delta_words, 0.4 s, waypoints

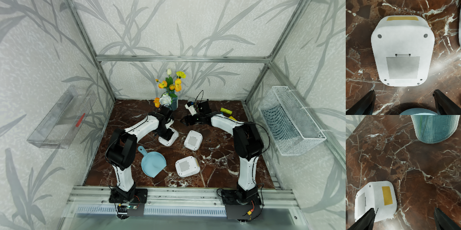R 85 785 584, -66 65 38, 71 38 59, 79. L -55 804 471, 12 98 17, 84 -1 -54, 79. Camera 892, 0 78 62, 100 0 0

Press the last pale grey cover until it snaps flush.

R right 0 open 1 L left 8 up 32 near 14 tipaway 0 open 1
